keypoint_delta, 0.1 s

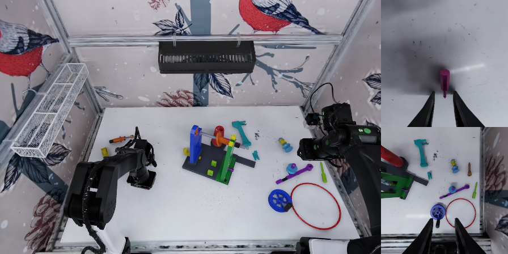R 389 626 416, 0 91 42, 100 0 1, 39. L -193 862 408, 1 100 4, 98 0 -22, 32. Camera 876, 0 76 65, 100 0 0

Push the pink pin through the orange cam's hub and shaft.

R500500500496500500504500500 L501502502498500510507500507
